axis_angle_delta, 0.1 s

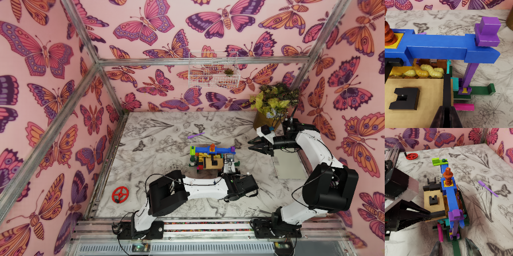R 301 -203 234, 16 90 -41, 98 -18 0, 23. L 253 -93 118, 88 -1 -48, -2 -100 -2, 9. Camera -120 61 885, 63 1 -78, -1 -100 -2

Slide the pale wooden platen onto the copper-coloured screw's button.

right position: 0.0 0.0 0.0; rotation: -0.94 0.32 0.14 0.1; gripper: 2.3
left position: 0.6 -1.0 -0.3; rotation: -0.57 0.51 -0.64 2.4; gripper: 0.0
